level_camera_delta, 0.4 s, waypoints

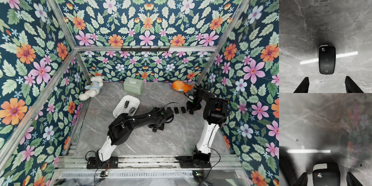R 459 880 522, 0 100 -2, 100 0 1, 54. L 125 831 347, 2 99 17, 98 1 -20, 56. Camera 896, 0 78 63, 100 0 0

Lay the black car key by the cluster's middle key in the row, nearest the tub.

R497447486496499501501 L505537506500502499501
